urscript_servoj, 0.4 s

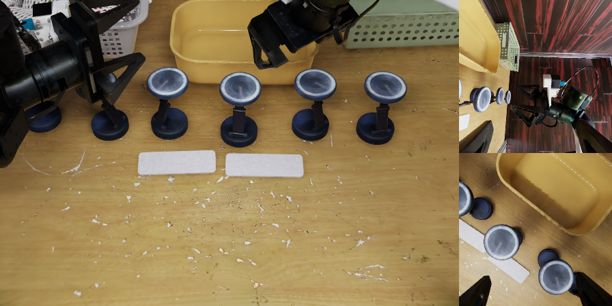R joints 27 105 92 -52 -4 -9, 380 -88 166, 33 25 -91, 61 -79 0, 88. L joints -13 84 27 56 39 -91, 348 113 219, 61 -79 -2, 3 0 100, 86. Camera -258 -1 726, 63 -1 -78, -1 -100 0
servoj([0.4755, 1.8340, 1.5998, -0.9120, -0.0656, -0.1568]) # right
rq_move(1) # right
servoj([-0.2340, 1.4645, 0.4791, 0.9698, 0.6836, -1.5832]) # left
rq_move(8) # left

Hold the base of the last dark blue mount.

halt
